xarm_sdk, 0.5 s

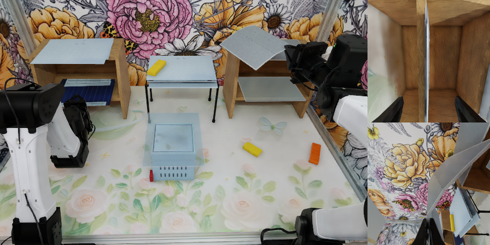R 392 -296 363, 97 26 1, 1 0 -100, 2. L 470 344 113, 97 24 -2, 1 1 100, 71. Camera -246 11 664, 75 -3 -66, -3 -100 2
right.set_servo_cartesian([392.4, -296.3, 362.9, -89.5, -0.4, -75.1])
right.set_gripper_position(17)
left.set_servo_cartesian([469.6, 344.0, 113.2, 90.9, 0.2, 103.8])
left.set_gripper_position(672)

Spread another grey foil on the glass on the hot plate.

right.set_servo_cartesian([353.6, -234.2, 346.8, -90.5, -0.5, -55.9])
right.set_gripper_position(0)
left.set_servo_cartesian([469.7, 344.0, 113.4, 90.9, 0.2, 103.8])
left.set_gripper_position(661)
